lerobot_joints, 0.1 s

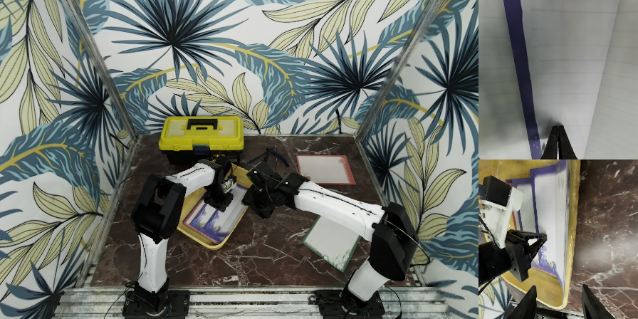R joints 47 97 76 -42 -6 78, 269 13 146, 23 41 -88, -44 -76 -47, 46. L joints -26 116 80 -53 12 3, 317 109 29, -10 -19 -98, -49 -84 22, 0. Camera -112 55 883, 62 -1 -78, -1 -100 1
{"right_j1.pos": 47.0, "right_j2.pos": 96.6, "right_j3.pos": 76.2, "right_j4.pos": -41.7, "right_j5.pos": -5.6, "right_j6.pos": 78.5, "right_grip.pos": 53, "left_j1.pos": -26.3, "left_j2.pos": 116.0, "left_j3.pos": 80.2, "left_j4.pos": -53.5, "left_j5.pos": 11.9, "left_j6.pos": 3.3, "left_grip.pos": 0}

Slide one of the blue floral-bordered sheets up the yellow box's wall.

{"right_j1.pos": 47.8, "right_j2.pos": 102.6, "right_j3.pos": 74.8, "right_j4.pos": -35.9, "right_j5.pos": -4.5, "right_j6.pos": 80.1, "right_grip.pos": 54, "left_j1.pos": -27.1, "left_j2.pos": 117.3, "left_j3.pos": 79.8, "left_j4.pos": -53.4, "left_j5.pos": 14.0, "left_j6.pos": 3.0, "left_grip.pos": 0}
